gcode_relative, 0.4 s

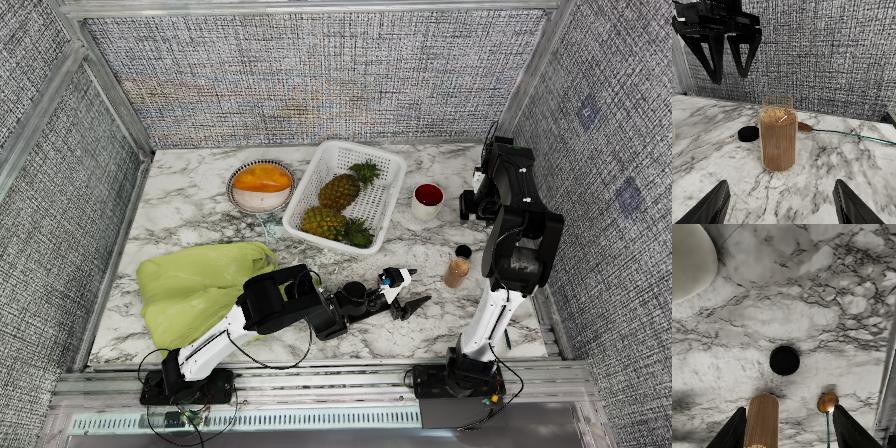R 364 -395 121, 4 -1 -100, -13 -99 0, 59. L 213 -237 73, 33 -94 3, -94 -33 0, 71. Camera -183 -37 961, 55 0 -84, -2 -100 -1

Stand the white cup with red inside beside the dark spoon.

T1 G91 G1 X77.4 Y30.0 Z-2.6 A-2.0 B-2.0 C-8.3 S60.1
T2 G91 G1 X-16.0 Y43.1 Z35.8 A2.0 B0.5 C0.0 S71.9
